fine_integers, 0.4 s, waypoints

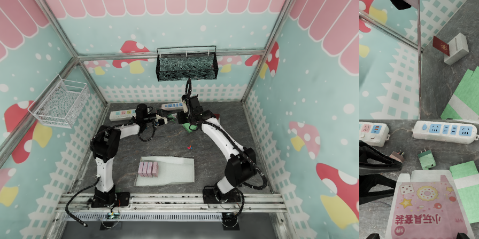R 387 -111 239, 61 37 -70, 34 -92 -19, 62. L 447 -35 175, 21 -97 -10, -54 -3 -84, 35. Camera -152 -93 922, 60 0 -80, -3 -100 -2
38716,-11074,23861,-26222,-3593,-10216,6197,44745,-3502,17512,8251,-20028,19342,3466

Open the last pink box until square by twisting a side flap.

38697,-11055,23836,-26226,-3597,-10208,5772,45320,-3627,16862,8711,-19923,19327,3588
